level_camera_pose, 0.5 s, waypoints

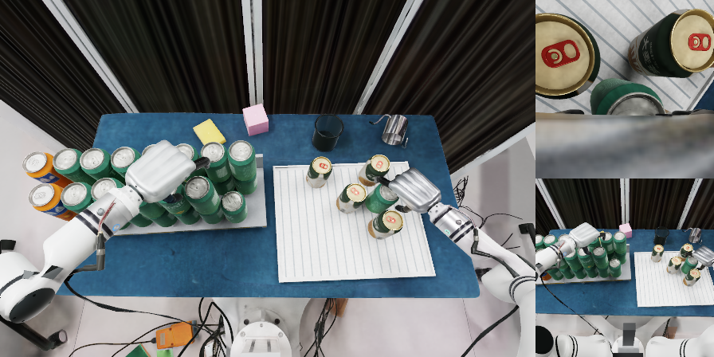R 342 755 259, -33 94 7, -63 -27 73, 85, tips -28 78 137, -35 147 143, -42 84 99, -60 84 95, -65 80 62. L -158 556 219, 33 94 5, 67 -27 69, 76, tips 19 80 136, 31 144 144, 34 83 89, 46 79 72, 62 74 65. Camera 861, 0 93 38, 100 0 0
R585689315467594507437473573085t500500500i500500500m500500500r500500500l500500500 L461639305533594505567473569076t500500500i500500500m500500500r500500500l500500500

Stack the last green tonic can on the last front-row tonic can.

R585689315467594506437473573016t502507495i499488500 L461639305533594505567473569092t501496502i500505500
